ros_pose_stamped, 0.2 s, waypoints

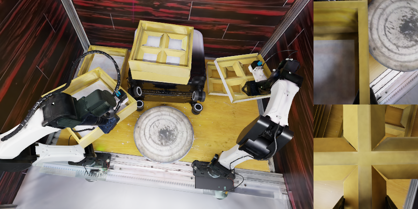R 352 -432 221, 46 14 -87, 25 -97 -2, 46. L 119 145 290, 36 -32 -88, -65 -76 1, 8. Camera -132 -25 914, 46 3 -89, 8 -100 1
right_pose: {position: {x: 0.3518, y: -0.4324, z: 0.2208}, orientation: {x: -0.961, y: -0.119, z: -0.247, w: 0.042}}
right_gripper: {position: 0.0456}
left_pose: {position: {x: 0.1193, y: 0.1447, z: 0.2898}, orientation: {x: 0.910, y: -0.332, z: 0.232, w: 0.092}}
left_gripper: {position: 0.0077}

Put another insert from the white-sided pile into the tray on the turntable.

right_pose: {position: {x: 0.3329, y: -0.4222, z: 0.2360}, orientation: {x: -0.956, y: -0.126, z: -0.260, w: 0.051}}
right_gripper: {position: 0.0395}
left_pose: {position: {x: 0.0892, y: 0.1158, z: 0.3117}, orientation: {x: 0.853, y: -0.402, z: 0.311, w: 0.118}}
left_gripper: {position: 0.0000}
